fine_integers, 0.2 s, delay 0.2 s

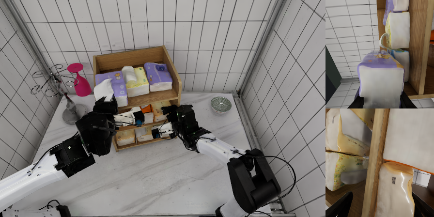R 412 -87 180, 74 49 -46, 39 24 89, 93. L 317 103 406, 100 0 -7, -7 6 -100, 46. Camera -123 -68 882, 64 0 -76, -1 -100 -1
41213,-8720,18047,11228,20503,12511,9280,31701,10283,40639,-12121,12875,-11334,4586

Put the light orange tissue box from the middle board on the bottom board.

40606,-8918,16557,11005,19930,13242,9280,35848,10726,39368,-12098,12825,-11747,3939
